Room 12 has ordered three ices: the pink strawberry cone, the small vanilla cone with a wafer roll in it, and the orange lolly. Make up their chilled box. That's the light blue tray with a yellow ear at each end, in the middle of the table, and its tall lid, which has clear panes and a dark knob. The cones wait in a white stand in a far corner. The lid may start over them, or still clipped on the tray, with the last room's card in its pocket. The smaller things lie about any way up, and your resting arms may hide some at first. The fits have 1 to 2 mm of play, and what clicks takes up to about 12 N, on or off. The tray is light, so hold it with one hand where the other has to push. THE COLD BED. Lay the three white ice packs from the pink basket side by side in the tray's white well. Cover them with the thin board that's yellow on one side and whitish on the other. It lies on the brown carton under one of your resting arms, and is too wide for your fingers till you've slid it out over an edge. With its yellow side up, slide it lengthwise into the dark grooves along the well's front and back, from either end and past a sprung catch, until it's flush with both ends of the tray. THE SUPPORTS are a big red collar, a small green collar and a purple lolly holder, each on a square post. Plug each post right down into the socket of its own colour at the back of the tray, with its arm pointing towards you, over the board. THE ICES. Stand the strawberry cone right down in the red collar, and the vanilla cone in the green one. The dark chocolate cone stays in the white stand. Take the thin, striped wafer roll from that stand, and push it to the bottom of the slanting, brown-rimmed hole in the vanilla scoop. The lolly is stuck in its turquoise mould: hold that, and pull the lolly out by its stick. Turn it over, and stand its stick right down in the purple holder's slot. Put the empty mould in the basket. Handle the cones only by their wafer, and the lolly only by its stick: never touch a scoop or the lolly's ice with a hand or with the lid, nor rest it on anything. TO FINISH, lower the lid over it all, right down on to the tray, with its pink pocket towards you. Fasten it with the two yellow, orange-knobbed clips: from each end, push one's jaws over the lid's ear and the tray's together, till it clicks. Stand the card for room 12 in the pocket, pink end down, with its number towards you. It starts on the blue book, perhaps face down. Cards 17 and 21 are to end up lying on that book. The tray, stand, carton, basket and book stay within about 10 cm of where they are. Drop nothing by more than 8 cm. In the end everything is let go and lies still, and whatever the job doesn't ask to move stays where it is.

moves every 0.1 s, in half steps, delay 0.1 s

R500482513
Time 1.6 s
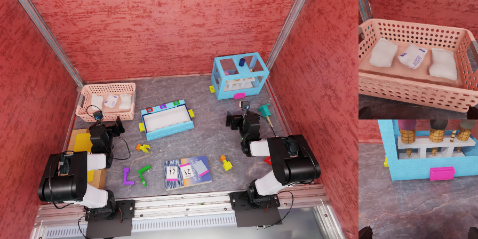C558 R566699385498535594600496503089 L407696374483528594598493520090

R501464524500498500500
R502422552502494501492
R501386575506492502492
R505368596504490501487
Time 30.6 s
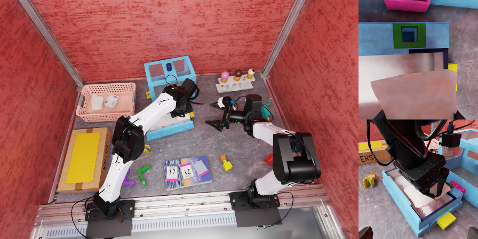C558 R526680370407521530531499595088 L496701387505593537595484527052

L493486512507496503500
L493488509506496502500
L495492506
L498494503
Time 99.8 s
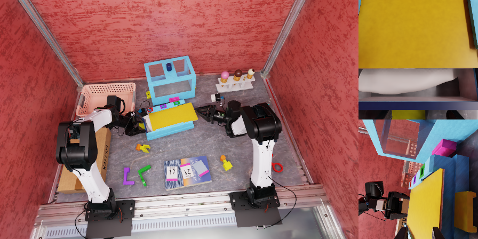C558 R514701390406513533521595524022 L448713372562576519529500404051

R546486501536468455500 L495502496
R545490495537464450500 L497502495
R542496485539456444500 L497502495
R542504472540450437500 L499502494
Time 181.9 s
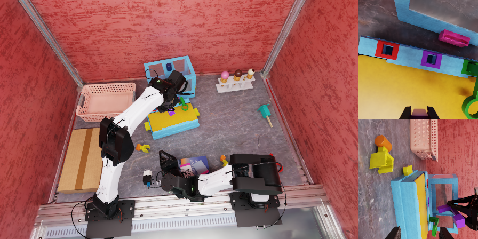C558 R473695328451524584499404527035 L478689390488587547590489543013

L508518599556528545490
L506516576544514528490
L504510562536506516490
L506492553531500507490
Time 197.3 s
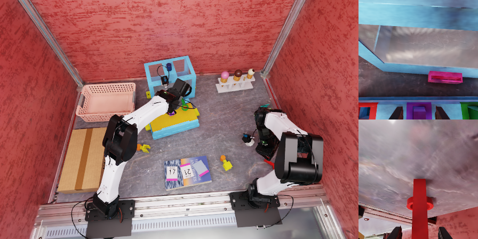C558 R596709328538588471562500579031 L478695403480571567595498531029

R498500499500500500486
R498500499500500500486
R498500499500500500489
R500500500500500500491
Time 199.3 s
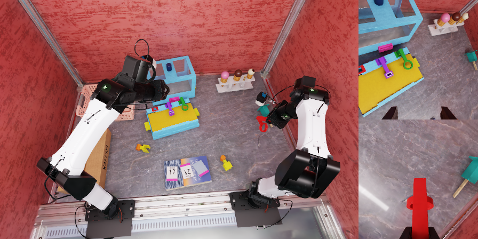C558 R583671357478591536570489571014 L480632364549564558587458473040

R331360493544488586490 L513404359506562477505
R331360480537486588490 L511406358509564476500
R333368466528482589490 L509416351512566476506
R336374456523480590490 L507416347513568474500
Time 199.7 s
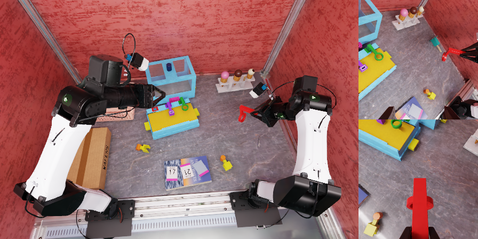C558 R562656355449572547568501573014 L479616345569554548572451451045

R339376448520476590490 L506434341518570471507
R344374442518474589490 L509448338522574469505
R352374433514468588490 L520492363522570472500
R357370426511464588490 L531518397524566473500
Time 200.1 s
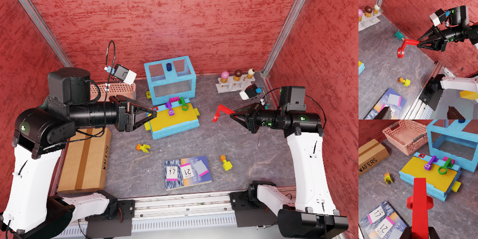C558 R535643343419541542554524581014 L476605317589537526543449426052

R364372420505460586490 L539534452519550479500
R369372411504456585490 L540526486517536482500
R379374401502452584490 L535506505514524488500
R387378392502450584490 L525496507512516492500
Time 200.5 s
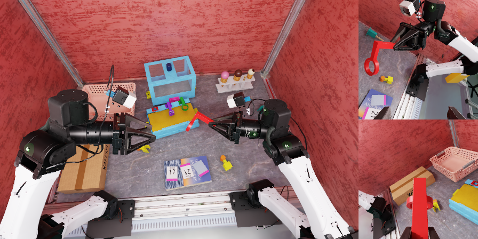C558 R514635328403511521523543587014 L479612310595530512526450418052

R408390394503454577490 L519490505511512493500
R429394397504458572490 L516492502507510495500
R460402422507470562490 L514498501504510495500
R486408448510482552490 L514500501502510497500
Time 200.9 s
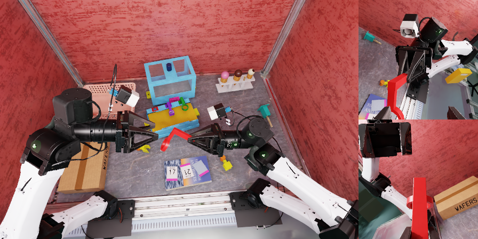C558 R498631313401488495489553584014 L480611311596527511524452415052

R505418468513492541490 L512502504501508498500
R513428477515496532490 L507500503
R514442483514498524490 L503500502
R513454487513500518490
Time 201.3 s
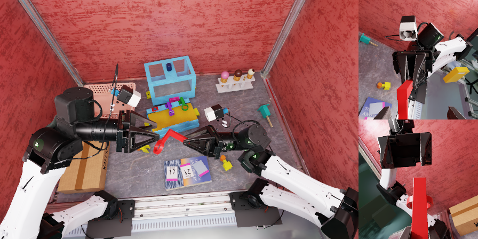C558 R497626311403478492482552584014 L481611311596526509520453414052

R512462489510500516490
R510462487512500514490
R510466487510500513490
R509474489510500510490
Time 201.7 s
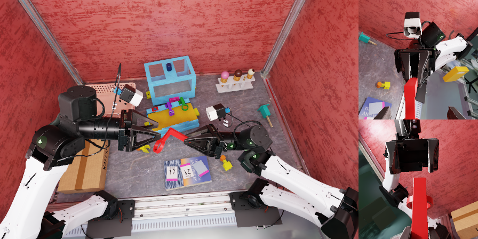C558 R497624311404474492480549585014 L481612311596527508520452414052

R508478493507500508490
R504486495503500505490
R501492498
hold
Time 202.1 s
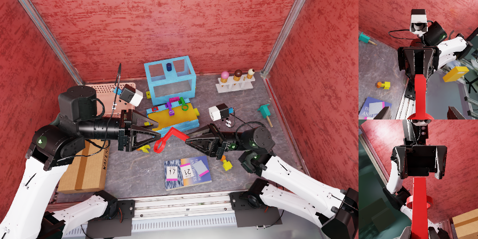C558 R498621310405471491478546586014 L481612311596527508520452414052

hold
hold
hold
hold
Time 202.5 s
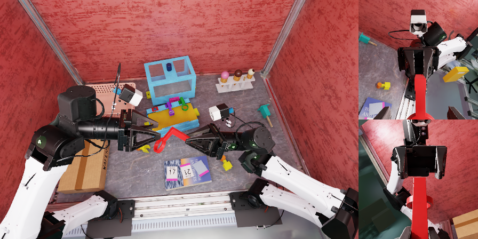C558 R498621310405471491478546586014 L481611311596526508520453414052

hold
L515500504
L528500507498500503500
L538500513
L539502521499494502500
L531504525497492500500
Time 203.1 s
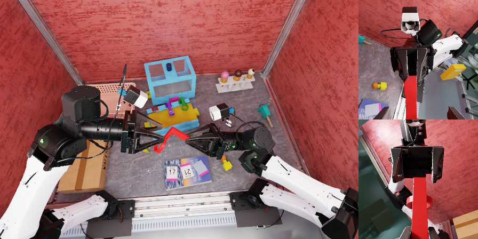C558 R498621310405471491478546586014 L486611309596527504517453413052

L529508528497490500500
L524508524498490499500
L524512522497492500500
L520514523497492500500
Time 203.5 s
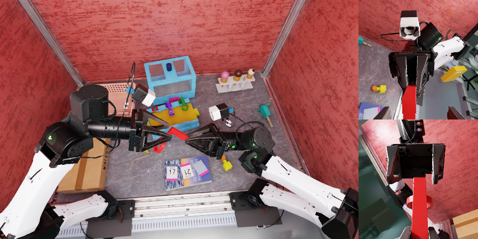C558 R498621310405471491478546586014 L489611310596527505517453413052

L520516523496492502500
L523518523496492502500
L524518522496494502500
L518518522496492502500
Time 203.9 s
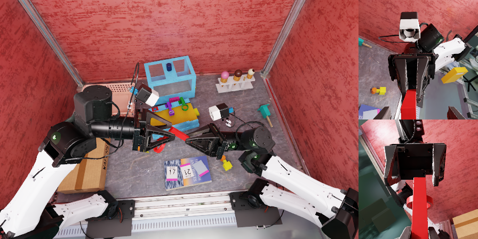C558 R498621310405471491478546586014 L491611310596527505518453413052

L514514521496492502500
L511514519497494500500
L509512517497494500500
L509514517496494502500
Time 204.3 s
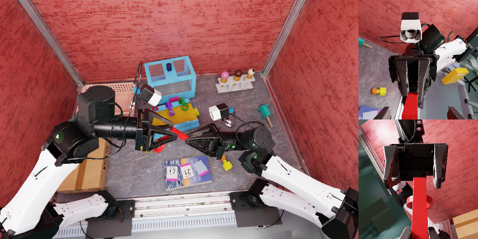C558 R498621310405471491478546586014 L492611311596527506518453414052

L508512516496494502500
L506512515
L504510511
L503504505
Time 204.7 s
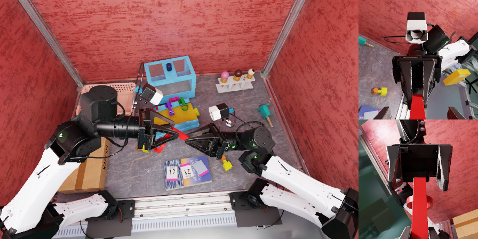C558 R498621310405471491478546586014 L493613313596528507520452415052

hold
hold
hold
hold
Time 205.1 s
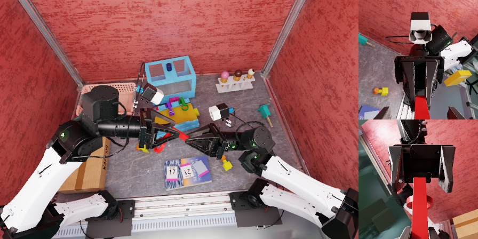C558 R498621310405471491478546586014 L493613313596528508521452415052

L498500499500502500493
L498500499500500500493
L498498499500500500486
L500498497500502500486
L498498499500500500486
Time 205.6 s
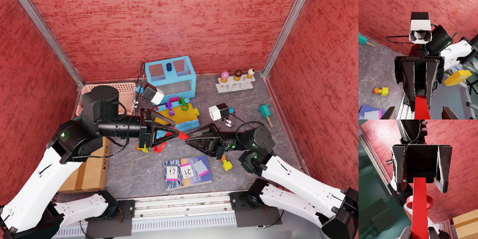C558 R498621310405471491478546586014 L493613313596528508521452415035

L498498499500500500486
L500498497500502500486
L500498497500500500486
L500498497500500500488
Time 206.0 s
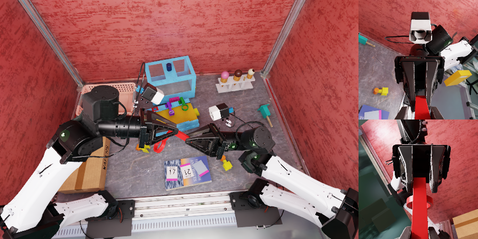C558 R498621310405471491478547586014 L493613313596528508521452415018

L498498499500500500490
L498498499500500500491
L498498499500500500495
L498498499500500500495
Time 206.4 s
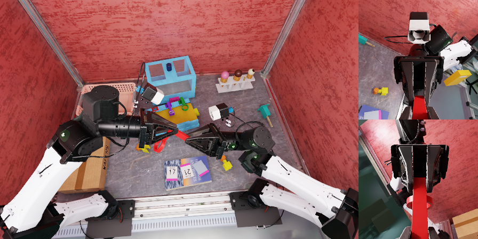C558 R498621310405471492479547586014 L493613313596528508521452415013

L498498499500500500495
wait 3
R501500498503498500523
R501500498503498500523
R501500498503498500518
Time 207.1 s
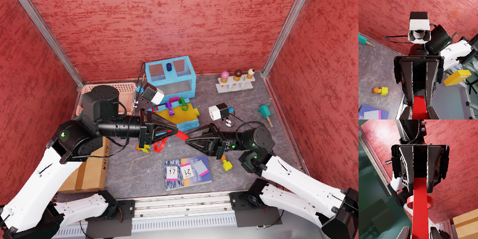C558 R499621309405471491477546586034 L493613313596528508521451415013

R499504502
R499508504
R498508506
R518514507
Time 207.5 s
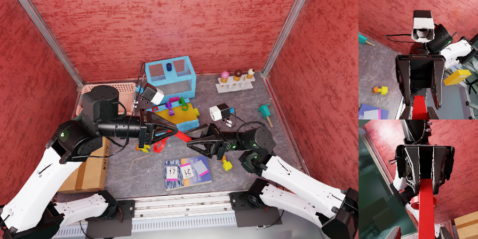C558 R499620309405470489476545586035 L493613313596528508521451415013

R538520510
R558540521499506494500
R567562525500508490500
R532596553505518481500 L493512518500492503490
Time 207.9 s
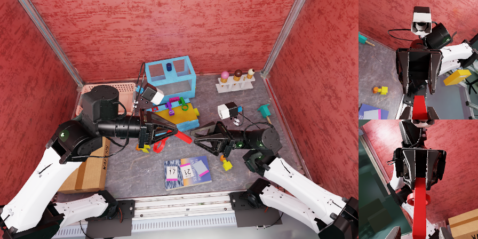C558 R505622312405471494481543588035 L493613313596528508521451415013

R494618577511528473500 L488524534498484509490
R467636596515536468500 L478552567492470517490
R459652613516546464500 L466578593487458526490
R461658622520554462500 L458608620481446533490
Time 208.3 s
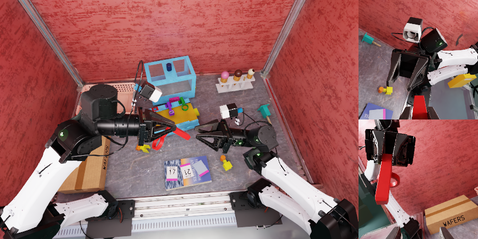C558 R505638326402483508501538593035 L490615319593531517531451418013

R463654624524558463500 L455626633476440540490
R469650626529560464500 L451634638476436542490
R473642627533560465500 L446632638476434542490
R478626623536560467500 L441628637476432542490
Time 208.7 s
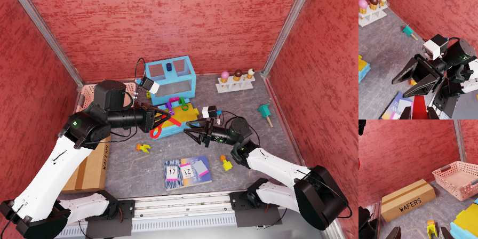C558 R497664345405502532531529591035 L485632339578550538561453436013

R480610617538558469500 L437626637476430542490
R486580604538552474500 L435624635478428541490
R489552594538546482500 L432618633479428539490
R495520573534536489500 L429606633482428539490
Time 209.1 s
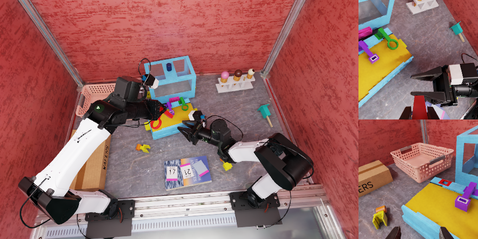C558 R493686361417515554555511583035 L478652359552569550585462465013

R498508554528528494500 L428596635484428539490
R501494531520518498500 L426594631486428540490
R502490517513510500500 L424598624483428540490
R502492504508506499500 L420598616483430540490
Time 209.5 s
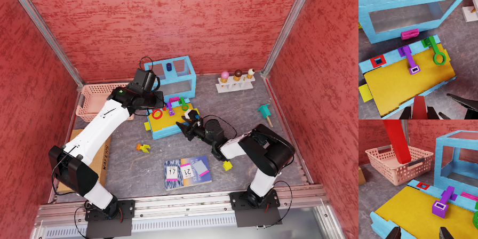C558 R493687367423512563563502577035 L472666380521580556597477496014

R502496501506504499500 L419596607483432540490
L426592577485444534490
L436588551486454530490
L448572517490468522490
